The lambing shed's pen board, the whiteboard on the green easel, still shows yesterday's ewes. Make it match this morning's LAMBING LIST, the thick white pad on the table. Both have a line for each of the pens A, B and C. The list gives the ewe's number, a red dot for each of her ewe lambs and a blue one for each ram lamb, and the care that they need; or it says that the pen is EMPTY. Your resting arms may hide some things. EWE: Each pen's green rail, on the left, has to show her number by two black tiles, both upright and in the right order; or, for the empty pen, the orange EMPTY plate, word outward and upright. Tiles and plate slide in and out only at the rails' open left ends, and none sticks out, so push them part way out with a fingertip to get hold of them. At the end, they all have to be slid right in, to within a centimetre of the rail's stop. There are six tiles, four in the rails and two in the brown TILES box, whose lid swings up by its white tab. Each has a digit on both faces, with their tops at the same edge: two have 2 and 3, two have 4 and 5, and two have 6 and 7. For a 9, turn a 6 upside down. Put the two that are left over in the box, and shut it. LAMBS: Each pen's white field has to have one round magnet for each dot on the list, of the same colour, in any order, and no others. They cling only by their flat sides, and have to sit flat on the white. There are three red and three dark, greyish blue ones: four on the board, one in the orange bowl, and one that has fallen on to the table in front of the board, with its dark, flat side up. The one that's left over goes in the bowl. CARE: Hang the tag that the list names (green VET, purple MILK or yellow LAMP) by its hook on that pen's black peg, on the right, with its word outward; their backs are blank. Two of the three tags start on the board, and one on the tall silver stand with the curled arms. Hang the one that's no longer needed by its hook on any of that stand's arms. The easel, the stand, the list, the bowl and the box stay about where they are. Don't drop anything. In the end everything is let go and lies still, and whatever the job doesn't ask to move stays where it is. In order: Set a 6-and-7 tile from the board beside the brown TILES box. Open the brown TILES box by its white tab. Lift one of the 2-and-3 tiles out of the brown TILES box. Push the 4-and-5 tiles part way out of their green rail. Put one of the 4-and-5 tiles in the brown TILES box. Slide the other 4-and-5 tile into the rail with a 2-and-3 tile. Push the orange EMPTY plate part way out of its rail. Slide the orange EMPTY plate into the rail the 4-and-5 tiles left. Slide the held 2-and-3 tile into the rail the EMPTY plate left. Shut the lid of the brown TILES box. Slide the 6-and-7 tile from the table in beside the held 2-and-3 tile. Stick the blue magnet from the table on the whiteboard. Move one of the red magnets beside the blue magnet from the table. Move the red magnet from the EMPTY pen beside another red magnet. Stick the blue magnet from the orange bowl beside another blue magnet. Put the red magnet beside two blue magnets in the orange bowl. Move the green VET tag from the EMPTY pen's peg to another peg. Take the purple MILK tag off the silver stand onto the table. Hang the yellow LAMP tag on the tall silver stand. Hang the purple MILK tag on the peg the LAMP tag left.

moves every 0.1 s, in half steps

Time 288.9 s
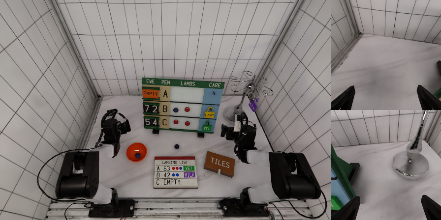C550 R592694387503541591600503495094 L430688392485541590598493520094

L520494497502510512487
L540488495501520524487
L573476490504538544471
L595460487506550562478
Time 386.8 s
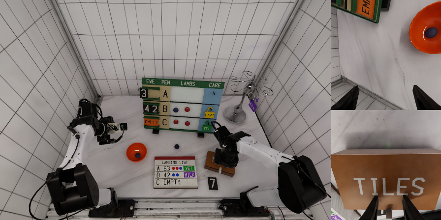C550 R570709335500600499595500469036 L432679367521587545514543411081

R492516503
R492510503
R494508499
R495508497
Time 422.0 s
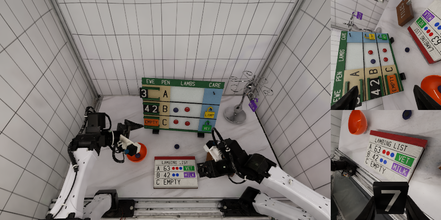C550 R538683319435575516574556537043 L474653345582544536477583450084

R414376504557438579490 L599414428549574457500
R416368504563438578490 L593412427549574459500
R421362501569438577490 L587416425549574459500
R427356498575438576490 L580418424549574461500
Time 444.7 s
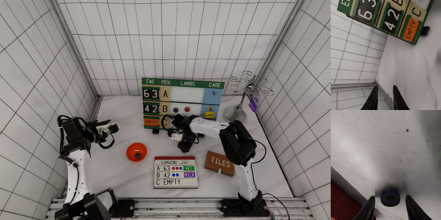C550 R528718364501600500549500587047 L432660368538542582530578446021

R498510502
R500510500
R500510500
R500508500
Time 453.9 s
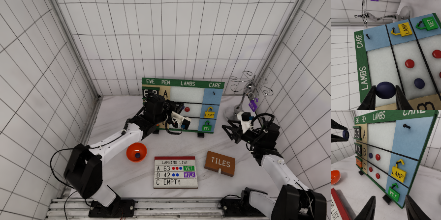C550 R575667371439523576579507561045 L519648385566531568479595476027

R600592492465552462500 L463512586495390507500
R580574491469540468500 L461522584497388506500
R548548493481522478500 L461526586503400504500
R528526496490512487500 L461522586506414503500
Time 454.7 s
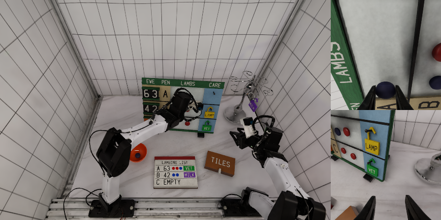C550 R587679369461544581591501542045 L517654407511533594494594468027

R503496504 L488508546504492499500
R501496504 L495506539504494499500
R501496504 L498502527
L499498520
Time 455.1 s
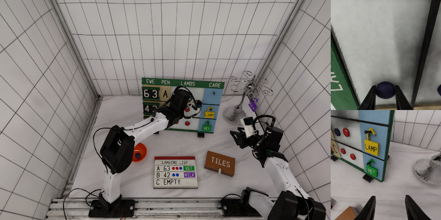C550 R588678369462543582591501542045 L516655411509533594495594467027

L498498514
L500496512
L500500512
L498500512
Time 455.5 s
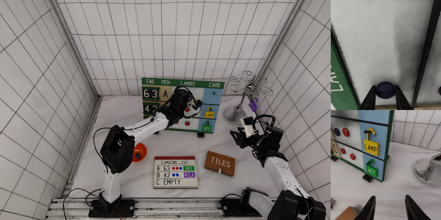C550 R588678369462543582591501542045 L516655412509533594495594468027

L500500512
L497498510
L497498510
L497498510502498500517
L497498510502498500517
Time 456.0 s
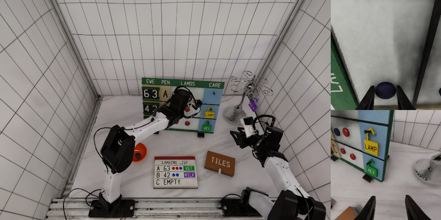C550 R588678369462543582591501542045 L516655412509533594495594468037

L497498508502498500512
L495496511
L495498511
L495498509
R477496509500504500500 L494490485
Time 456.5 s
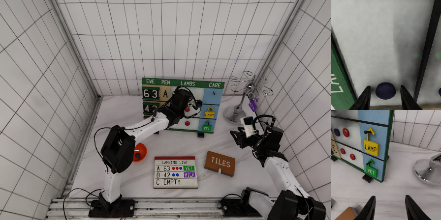C550 R588678370462543582591501542045 L517655412509533594495594468043

R456492516498506498500 L491484461
R431488528498514498500 L456480429498494484500
R428484534500522498500 L422476400493488467500
R429478542502532500500 L380468393490480441500
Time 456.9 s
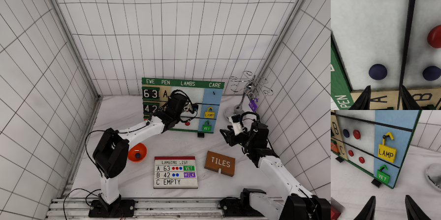C550 R573678372460545580589500545045 L509656404507535593502594465043

R436476547504540501500 L357468403487474423500
R434476551504548501500 L345492414482470414500
R432474552506552503500 L340520423478468412500
R423470553512558502500 L350538424476470411500
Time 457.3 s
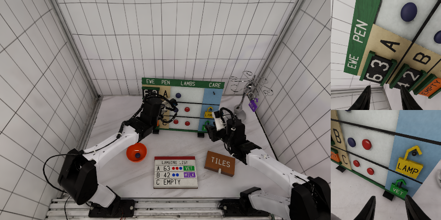C550 R557677377467546582592499538045 L486650394505534594540585467043

R419466554517564504500 L362544420476474411500
R409466557521570505500 L366544420479472410500
R407466557525574507500 L371542417481472410500
R434474566525570509500 L377546416483470409500
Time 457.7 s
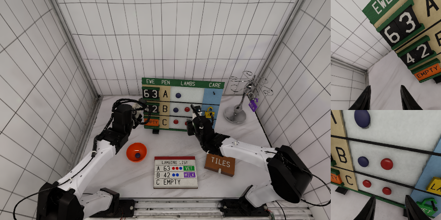C550 R534675385485542589598496519045 L459653385502538593578558475043

R463482570523562509500 L384550417486470411500
R505490564519548507500 L401554423487472417500
R524494553513534504500 L417554429487474423500
R528496528508522503500 L452552442487484437500
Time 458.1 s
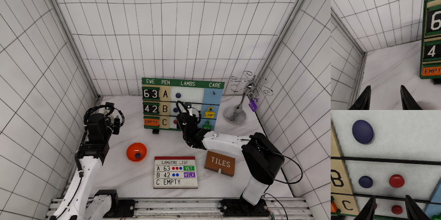C550 R526674394501535594600498499045 L435655375495538592597522496043

R525494517506516501500 L473548453489490449500
R517496508506512499500 L502542467489500467500
R513498504504510499500 L515540476489506479500
R512500502504510499500 L522534481490508487500
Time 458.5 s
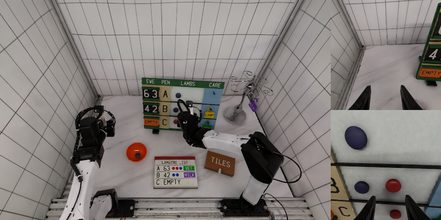C550 R527674396504533594600499496045 L429656371496539592600504503043

R512500502502510498500 L518532481491506491500
R510502503502508498500 L514532482491504493500
R508502501 L512532482491504495500
R506502499 L510526484492504497500
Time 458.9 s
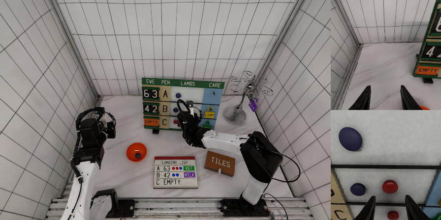C550 R529673397508532595600498492045 L431659370499541591600501501043

L507516491
L503506495
hold
hold
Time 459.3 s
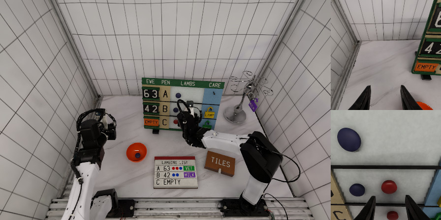C550 R529673397508532595600498492045 L431661369500543590600500500043

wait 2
R500510514498500500500
R500516530498504500500
R500520540
R498514543
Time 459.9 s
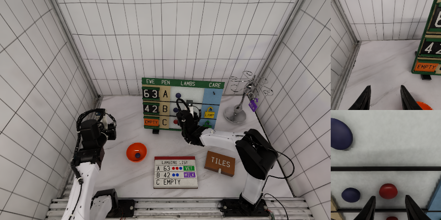C550 R530676400511533594599497489045 L432661369500543590600500500043

R498504527
R494494515
R491492507503494504500
R489492506502494502500
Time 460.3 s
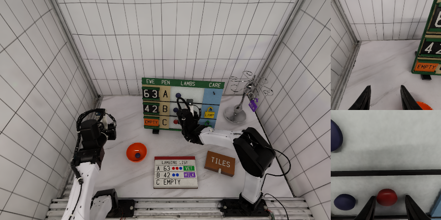C550 R530677403512533594599498488045 L432661369500543590600500500043

R491494505
R493496505
R496498503
hold
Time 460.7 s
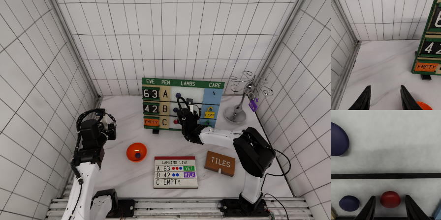C550 R529676403510532594600499490045 L432661369500543590600500500043

hold
hold
hold
R500502500498500500475
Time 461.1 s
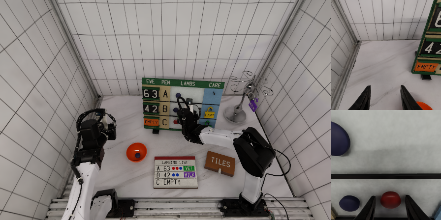C550 R529676403509532594600498491040 L432661369500543590600500500043

R500502500498500500475
R500502500498500500486
R500502500498502500494
R500502498498502500494
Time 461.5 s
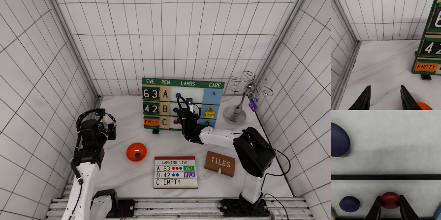C550 R529676403509532594600499491027 L432661369500543590600500500043

R502502498498502500494
R500498484500500500504
R500494470
R497464452
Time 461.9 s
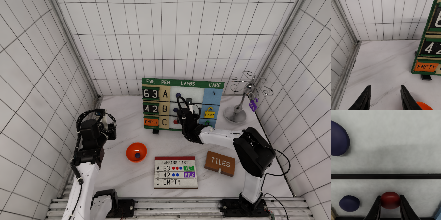C550 R529677403509533594600498491027 L432661369500543590600500500043

R501436435
R504382453
R511348478505504503500
R514364512504506501500
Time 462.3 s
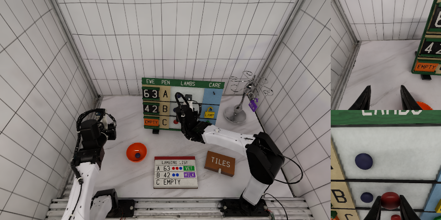C550 R526661398507532595600500493027 L432661369500543590600500500043

R518400528
R525466537495504495500
R522508545493502491500
R510532543493498491500
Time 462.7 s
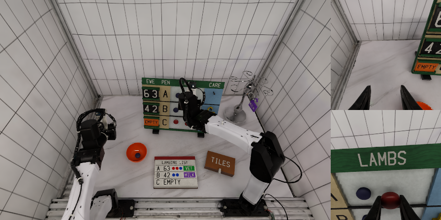C550 R529650404510529595599503489027 L432661369500543590600500500043

R501536538493496491500
R498518529497496494500
R498500527
R498490516
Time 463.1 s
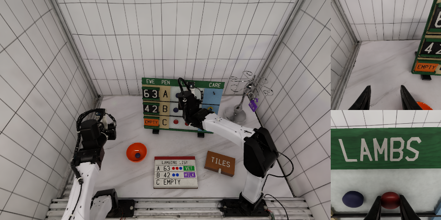C550 R530656410511534594599498489027 L431660369500543590600500500043

R497490510
R497490506
R495490507
R495490507
R497490506
R497490506
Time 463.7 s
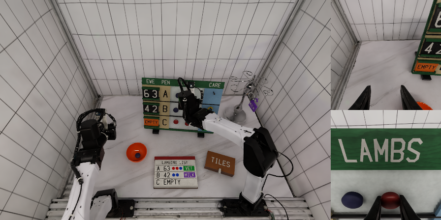C550 R530656410511534594599497490027 L431660369500543590600500500043

R497490506
R497490506505498503517
R497490506505498503517
R497490505505500503512
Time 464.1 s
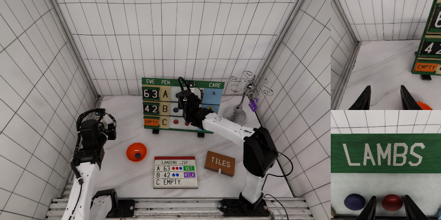C550 R529655411509532594600498491043 L431660369500543590600500500043

R500496502
hold
hold
R501492476
R497484452
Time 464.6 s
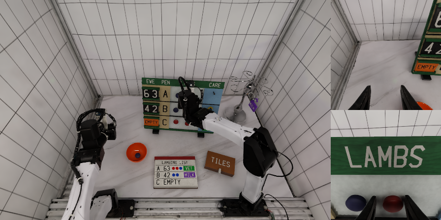C550 R529655411509532594600498491043 L431660369500543590600500500043

R499518417498498488500
R503554387496496474500
R508598382495492460500
R510622396497490450500
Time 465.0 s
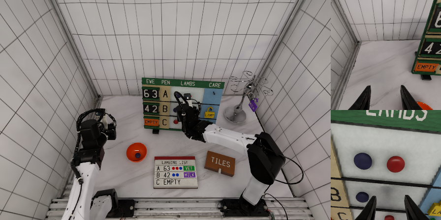C550 R527663398508533594599489495043 L431660369500543590600500500043

R516638411499488446500
R517638417500486443500
R513618446501488451500
R512608470502488457500
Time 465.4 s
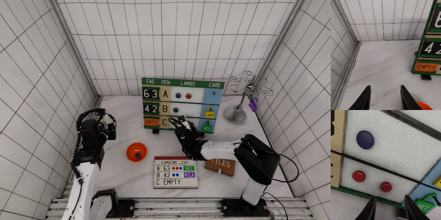C550 R529688385509535593592462505043 L431660369500543590600500500043

R512568502504494473500
R513536520504496485500
R511506519505500493500
R507498509
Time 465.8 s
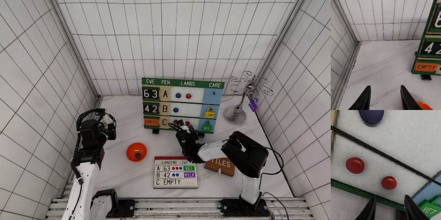C550 R531697387511532594588452506043 L431660369500543590600500500043

hold
R497502494
R499506492
R499508492
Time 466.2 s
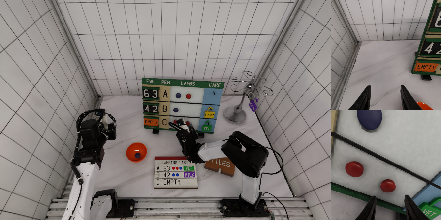C550 R531696388510531595588452506043 L431660369500543590600500500043

R499508492
R501508492
R503508494
R503508494
R501506494
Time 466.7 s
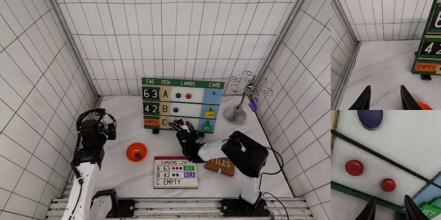C550 R531696388510531594587452506043 L431660369500543590600500500043

R501504496
R501504496
hold
hold
R500508518
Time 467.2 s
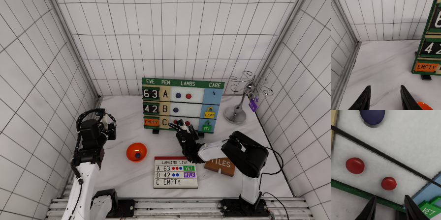C550 R531697387511532594587451507043 L431660369500543590600500500043

R502514540
R499516551
R498510557
R496494543507498505500
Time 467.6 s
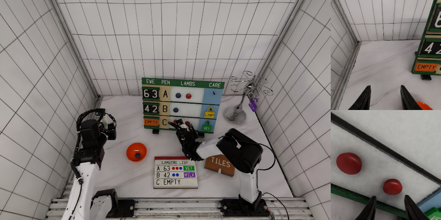C550 R532702392512534593585449508043 L431660369500543590600500500043

R492486529509498507500
R491484519507498507500
R492484517507500505500
R494488515505500505500
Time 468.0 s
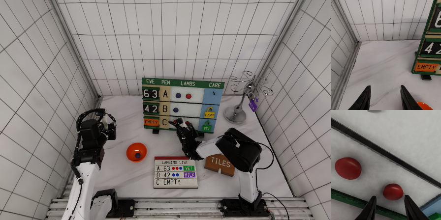C550 R531701393510533594586449509043 L431660369500543590600500500043

R496488515505500505500
R498488512505500505500
R499492510
R499496504
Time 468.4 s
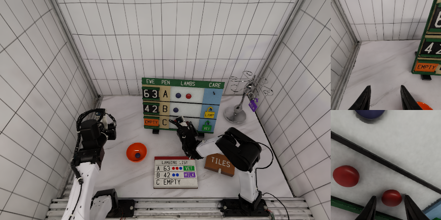C550 R531700395510532594587451507043 L431660369500543590600500500043

hold
hold
hold
R500502500500500498477
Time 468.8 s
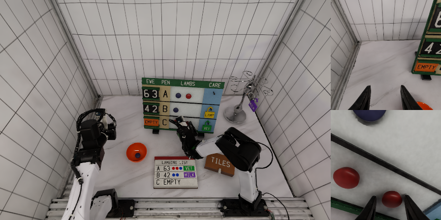C550 R531700395510531595587451507038 L431660369500543590600500500043

R500502500500500498477
R500502500500500500487
R500502500500500500494
R500502500500500500494
R500502500500500500493
R498496484
R498492468500500500504
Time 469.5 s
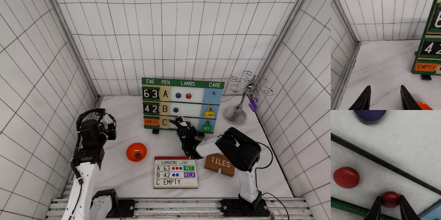C550 R531700395510531595587451507028 L431660369500543590600500500043

R501462447498496486500
R509430430496494472490
R524380452497488448490
R538352483496484428504
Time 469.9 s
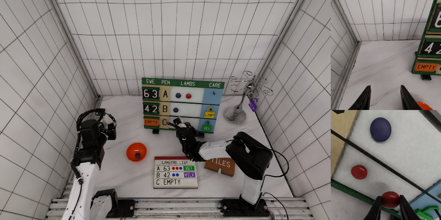C550 R529692388507531595582444513028 L431660369500543590600500500043

R549356503491480408500
R553364515488478397500
R551370517485472393500
R549374516483468391500
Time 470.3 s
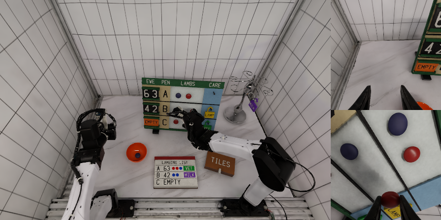C550 R536665393510528595546414520028 L431660369500543590600500500043

R542396527482470401500
R537414535484472411500
R526462543485478437500
R517500548486484458500
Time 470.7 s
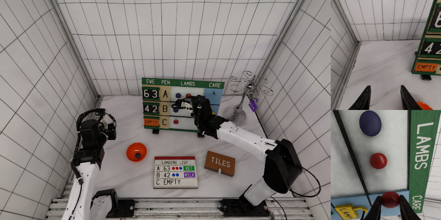C550 R542650401511528596511404526028 L431660369500543590600500500043

R506528544488490473500
R499534538490492483500
R498518529495494493500
R499496524
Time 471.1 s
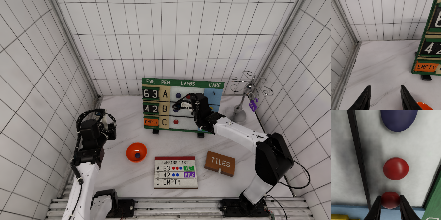C550 R542657407511533594501406533028 L431660369500543590600500500043

R500484516
R499484508
R501482508
R501482508
R501482506
R501482506
R501482508
R501482508
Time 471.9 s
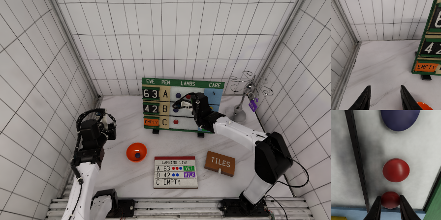C550 R542657408511533594500406533028 L431660369500543590600500500043

R501482506505498503517
R501482506505498503517
R501484506505500503512
R498486502
